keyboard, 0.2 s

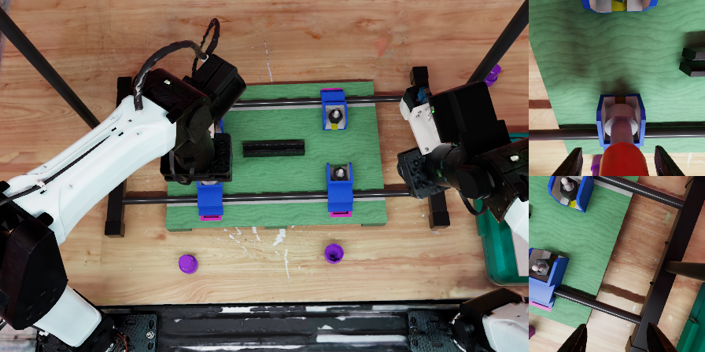R 215 712 257, -13 92 36, 94 0 35, 49. L -122 753 258, 0 100 -3, 100 0 -1, 55. Camera 846, -3 95 32, 100 3 0

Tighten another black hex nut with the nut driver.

L> d2 q24
